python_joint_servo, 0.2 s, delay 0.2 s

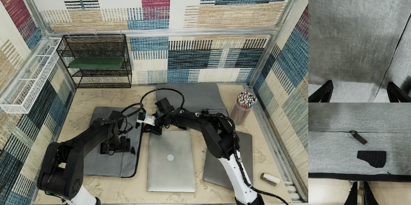R joints 36 135 99 -19 -34 -41, 400 100 26, 5 73 -68, 100 -6 0, 10. L joints -15 92 57 -51 -1 -19, 274 231 45, 7 0 -100, 6 -100 0, 87. Camera -124 40 876, 64 1 -77, -1 -100 -3
right.servo_j([0.627, 2.350, 1.721, -0.330, -0.600, -0.708])
right.gripper.move(0.010)
left.servo_j([-0.270, 1.606, 0.997, -0.884, -0.017, -0.324])
left.gripper.move(0.087)

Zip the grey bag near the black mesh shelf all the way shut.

right.servo_j([0.640, 2.352, 1.726, -0.331, -0.625, -0.709])
right.gripper.move(0.000)
left.servo_j([-0.272, 1.624, 0.980, -0.844, -0.018, -0.320])
left.gripper.move(0.088)
